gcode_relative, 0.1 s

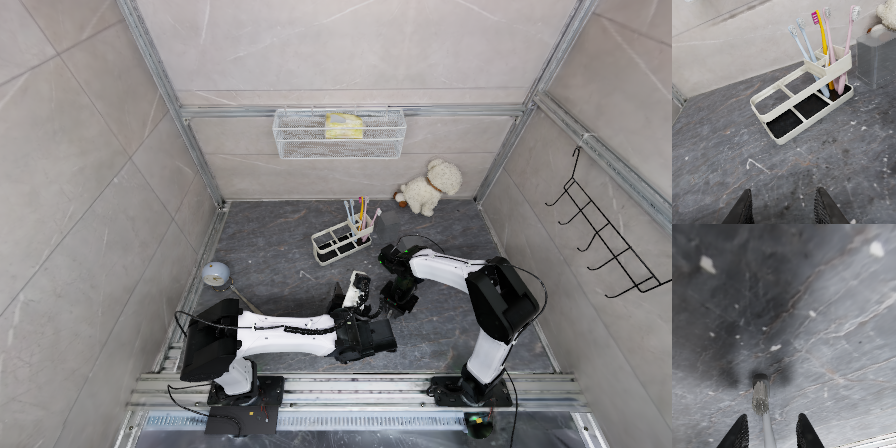R 213 -117 33, -23 14 -96, -60 -80 3, 30. L 214 38 199, 95 10 -29, -1 -94 -33, 33. Camera -135 56 877, 65 1 -76, 0 -100 -1

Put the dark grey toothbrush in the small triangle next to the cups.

T1 G91 G1 X-0.2 Y-0.5 Z-1.6 A0.0 B0.0 C0.0 S30.5
T2 G91 G1 X0.0 Y0.0 Z0.0 A0.0 B0.0 C0.0 S33.6
